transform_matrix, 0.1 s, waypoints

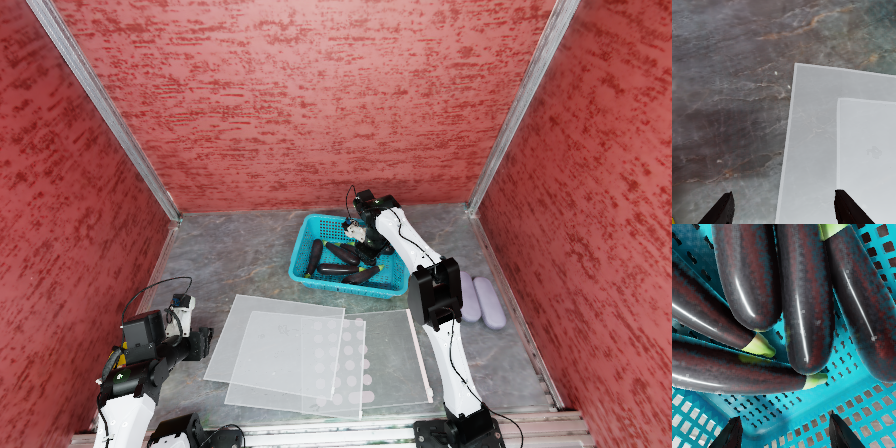R 462 -148 91, 10 -1 -100, 71 -70 8, 47. L 231 317 128, 65 -7 -76, -6 -100 4, 56. Camera -62 -28 881, 64 -1 -77, -4 -100 -1
right matrix: 0.693 0.715 0.096 0.462 0.719 -0.695 -0.011 -0.148 0.059 0.076 -0.995 0.091; gripper: 0.047
left matrix: 0.759 -0.060 0.649 0.231 -0.018 -0.997 -0.072 0.317 0.651 0.043 -0.758 0.128; gripper: 0.056

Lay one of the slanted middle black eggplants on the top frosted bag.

right matrix: 0.689 0.699 0.192 0.483 0.709 -0.705 0.022 -0.141 0.151 0.121 -0.981 0.095; gripper: 0.049
left matrix: 0.664 -0.085 0.743 0.249 -0.053 -0.996 -0.067 0.317 0.746 0.005 -0.666 0.155
